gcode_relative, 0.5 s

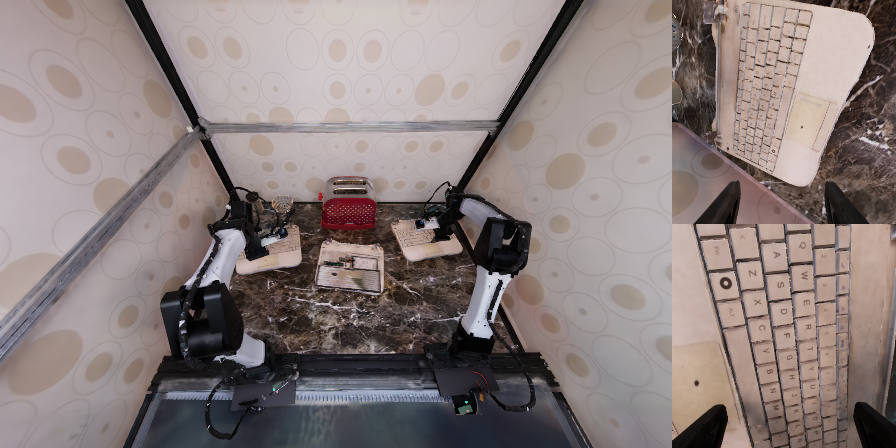R 463 -371 62, 21 16 -96, 98 4 22, 87. L 365 347 156, 39 4 -92, -87 -31 -38, 60. Camera -74 93 799, 64 -4 -77, -6 -100 0

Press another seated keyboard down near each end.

T1 G91 G1 X15.2 Y-12.0 Z35.1 A-5.0 B1.8 C-10.9 S86.3
T2 G91 G1 X0.0 Y0.0 Z0.0 A0.0 B0.0 C0.0 S60.2
